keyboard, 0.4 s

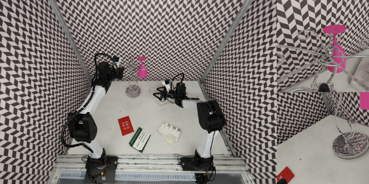R 129 697 560, -91 16 37, 40 37 84, 92. L -118 521 632, 51 23 83, 85 -1 -52, 0. Camera 871, -1 78 63, 100 2 0

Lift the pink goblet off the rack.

R> a1 r10 w46 i10 e5 j7 L> a25 f2 w38 k2 e11 l1
